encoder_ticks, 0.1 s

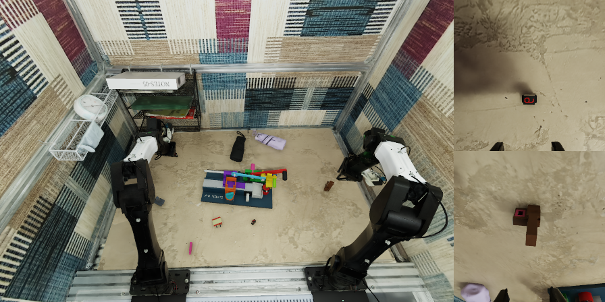R joints -22 102 87 -68 -14 97, 345 -398 137, 19 18 -97, -88 48 -8, 32. L joints 6 122 99 -37 8 14, 529 337 89, 49 -9 -87, -18 -98 0, 34. Camera -109 69 863, 63 0 -78, -2 -100 -1
1798,3205,3039,1270,1885,3150,32,2111,3440,3177,1627,2143,2209,34

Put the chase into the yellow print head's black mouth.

1793,3232,3038,1283,1873,3160,33,2111,3440,3177,1627,2143,2209,35
